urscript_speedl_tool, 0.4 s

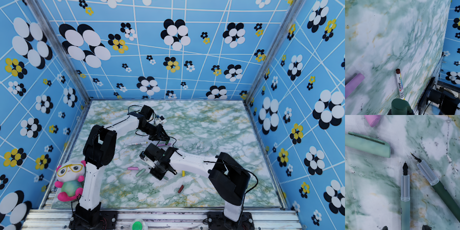R -72 844 311, -26 96 15, 50 0 86, 32. L -29 817 482, 82 54 -21, 53 -84 -9, 16. Camera 895, 0 78 62, 100 0 0

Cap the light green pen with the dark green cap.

speedl(in_tool([-0.020, 0.002, 0.066, 0.00, 0.00, 0.00]), a=5) # right
rq_move(169) # right
speedl(in_tool([0.002, 0.020, 0.060, -0.03, 0.14, -0.16]), a=5) # left
rq_move(255) # left
